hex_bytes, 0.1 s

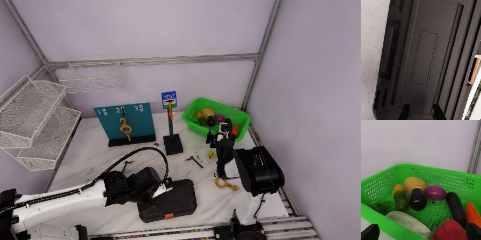R 195 681 575, 4 9 100, 100 2 -5, 92. L -115 713 252, 29 93 22, 37 10 -93, 21. Camera 822, -1 72 70, 100 1 0

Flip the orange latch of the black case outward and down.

8008008008008008000008438758237CC7C084FC87
